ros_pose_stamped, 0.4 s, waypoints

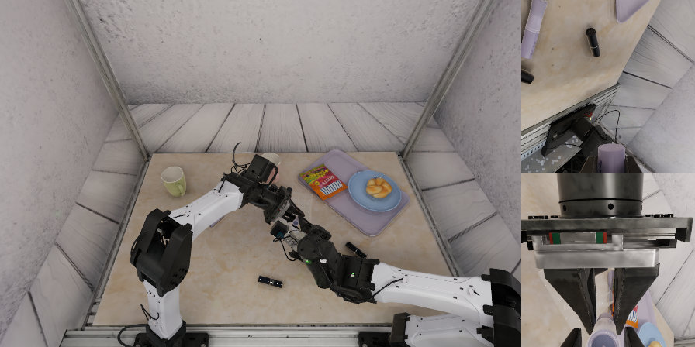R 260 -43 223, 92 23 -33, 40 -56 72, 29. L 301 -48 197, -13 -84 -53, 41 -54 74, 16. Camera -135 61 887, 66 0 -75, 0 -100 0
right_pose: {position: {x: 0.2599, y: -0.0425, z: 0.2234}, orientation: {x: 0.690, y: 0.432, z: 0.552, w: 0.179}}
right_gripper: {position: 0.0286}
left_pose: {position: {x: 0.3014, y: -0.0476, z: 0.1970}, orientation: {x: 0.862, y: 0.155, z: -0.159, w: 0.456}}
left_gripper: {position: 0.0155}

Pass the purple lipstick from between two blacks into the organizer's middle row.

right_pose: {position: {x: 0.2599, y: -0.0410, z: 0.2201}, orientation: {x: 0.687, y: 0.443, z: 0.548, w: 0.179}}
right_gripper: {position: 0.0000}
left_pose: {position: {x: 0.3017, y: -0.0473, z: 0.1968}, orientation: {x: 0.862, y: 0.156, z: -0.158, w: 0.455}}
left_gripper: {position: 0.0000}
